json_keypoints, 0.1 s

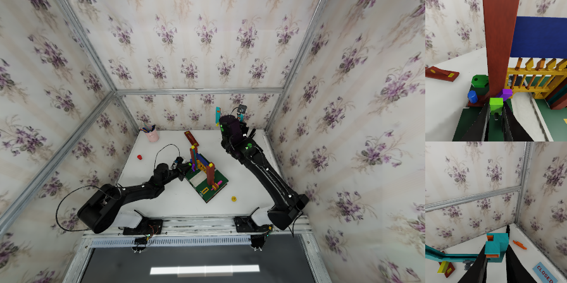R 364 -210 452, 91 -38 -18, -40 -92 -7, 22. L 306 67 137, 62 -74 -26, -76 -65 2, 16. Camera -128 -71 883, 65 -1 -76, -2 -100 0
{"right": {"points": [254.9, -165.0, 473.2, 372.1, -191.4, 453.1, 355.6, -229.4, 450.1]}, "left": {"points": [230.9, 155.4, 168.5, 292.0, 55.2, 137.5, 319.3, 78.5, 136.7]}}

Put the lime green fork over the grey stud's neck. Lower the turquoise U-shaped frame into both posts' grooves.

{"right": {"points": [254.9, -165.0, 473.4, 367.8, -201.5, 452.3, 359.8, -219.8, 450.9]}, "left": {"points": [230.5, 154.3, 167.8, 281.8, 45.8, 136.2, 329.5, 87.0, 134.9]}}
